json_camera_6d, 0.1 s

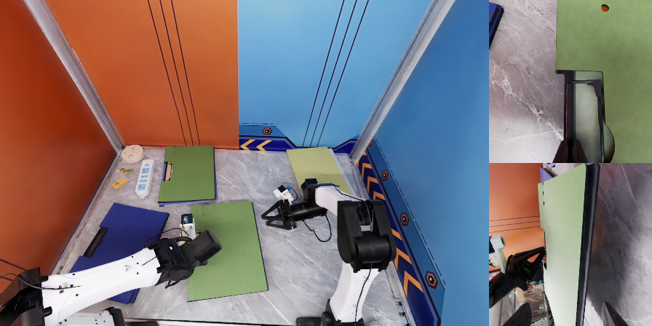R 81 197 794, -94 29 19, 33 60 73, 55. L -167 275 737, -9 13 99, 99 -8 10, 6. Camera 835, 1 -65 -76
{"right": {"position": [0.081, 0.197, 0.794], "rotation": [-0.096, -0.747, 0.658, 0.335, 0.598, 0.728], "gripper": 0.055}, "left": {"position": [-0.167, 0.275, 0.737], "rotation": [-0.095, -0.988, 0.120, 0.991, -0.083, 0.101], "gripper": 0.006}}

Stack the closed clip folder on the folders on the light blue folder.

{"right": {"position": [0.081, 0.197, 0.794], "rotation": [-0.096, -0.747, 0.658, 0.335, 0.598, 0.728], "gripper": 0.056}, "left": {"position": [-0.161, 0.257, 0.733], "rotation": [-0.141, -0.989, 0.052, 0.988, -0.137, 0.069], "gripper": 0.000}}
